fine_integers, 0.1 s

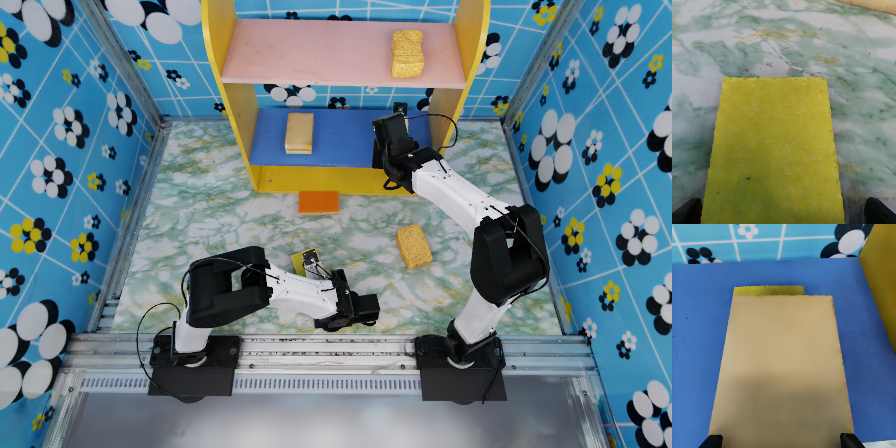R 454 -162 195, 77 -10 -63, -11 -99 2, 56. L 176 33 18, 70 25 -66, 35 -94 1, 93. Camera -151 -25 899, 49 1 -87, 0 -100 0
45360,-16223,19540,27764,-1446,13214,5598,17636,3299,1771,-27037,-5018,-12172,9284

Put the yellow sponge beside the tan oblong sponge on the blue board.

49758,-15843,18450,27934,-710,13506,4320,17659,3821,1223,-26811,-4982,-11876,8967
